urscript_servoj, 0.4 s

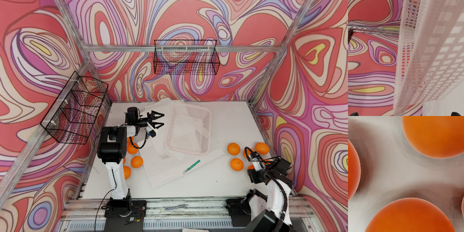R joints -40 43 19 -41 -16 -51, 165 -385 38, 49 -5 -87, 19 -97 17, 62. L joints -2 120 67 29 74 107, 456 134 143, 23 -97 -10, -13 7 -99, 74. Camera -119 65 881, 63 -1 -77, -1 -100 0
servoj([-0.6929, 0.7571, 0.3294, -0.7106, -0.2730, -0.8870]) # right
rq_move(86) # right
servoj([-0.0365, 2.0931, 1.1778, 0.4985, 1.2995, 1.8639]) # left
rq_move(53) # left

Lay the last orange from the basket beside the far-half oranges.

servoj([-0.6907, 0.7471, 0.3490, -0.7796, -0.2741, -0.8863]) # right
rq_move(47) # right
servoj([-0.0365, 2.0931, 1.1786, 0.4948, 1.2995, 1.8618]) # left
rq_move(71) # left
